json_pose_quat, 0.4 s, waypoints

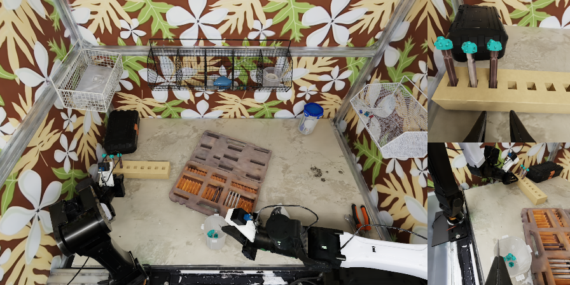R 101 28 228, 32 85 -41, 93 -36 -1, 2. L 366 448 62, 91 -2 -40, 0 -100 6, 25. Camera -116 60 885, 63 0 -78, 0 -100 0
{"right": {"position": [0.101, 0.028, 0.228], "rotation": [0.311, -0.695, -0.473, -0.444], "gripper": 0.002}, "left": {"position": [0.366, 0.448, 0.062], "rotation": [0.024, 0.838, 0.016, 0.545], "gripper": 0.025}}

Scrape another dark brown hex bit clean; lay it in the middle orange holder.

{"right": {"position": [0.101, 0.028, 0.227], "rotation": [0.310, -0.695, -0.474, -0.443], "gripper": 0.000}, "left": {"position": [0.379, 0.453, 0.085], "rotation": [0.009, 0.814, -0.009, 0.581], "gripper": 0.026}}
